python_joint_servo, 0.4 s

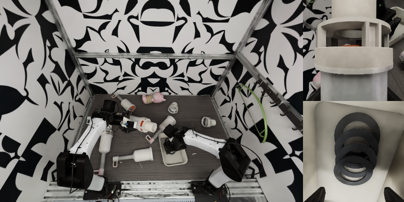R joints 42 93 58 -52 2 27, 217 -119 47, 6 1 -100, 25 -97 1, 79. L joints -7 87 72 -47 59 102, 311 118 233, 12 -88 -46, -78 20 -60, 72. Camera -91 66 900, 65 -5 -76, -3 -100 4
right.servo_j([0.738, 1.630, 1.014, -0.901, 0.033, 0.478])
right.gripper.move(0.079)
left.servo_j([-0.130, 1.514, 1.251, -0.815, 1.030, 1.772])
left.gripper.move(0.072)

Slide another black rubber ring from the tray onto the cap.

right.servo_j([0.733, 1.662, 0.965, -0.796, 0.035, 0.501])
right.gripper.move(0.080)
left.servo_j([-0.130, 1.514, 1.251, -0.814, 1.027, 1.772])
left.gripper.move(0.057)
